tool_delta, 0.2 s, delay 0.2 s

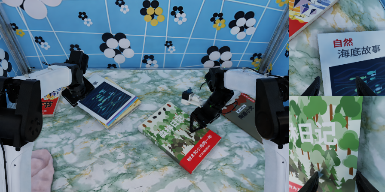R 200 688 487, -35 93 -10, 67 33 66, 61. L -256 660 614, -15 89 43, 66 -24 72, 61. Camera 716, 0 73 68, 100 0 0

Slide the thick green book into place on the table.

R469437519503496515495 L500500500500500500500
